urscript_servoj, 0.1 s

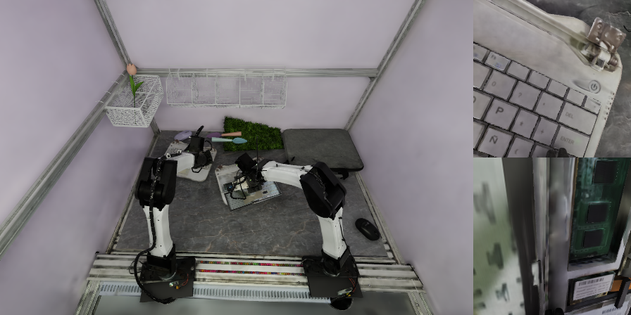R joints 44 118 82 -34 10 -67, 357 -19 33, 35 9 -93, 89 29 36, 0. L joints -16 117 75 -10 0 -24, 500 199 45, 59 -13 -80, 13 -96 26, 0. Camera -139 49 858, 63 -1 -78, -2 -100 0
servoj([0.7697, 2.0541, 1.4262, -0.6010, 0.1783, -1.1729]) # right
rq_move(255) # right
servoj([-0.2788, 2.0381, 1.3141, -0.1789, 0.0086, -0.4221]) # left
rq_move(255) # left

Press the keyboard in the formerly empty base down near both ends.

servoj([0.7761, 1.9870, 1.4256, -0.6810, 0.1797, -1.1574]) # right
servoj([-0.2693, 2.0819, 1.2900, -0.2216, 0.0162, -0.4184]) # left
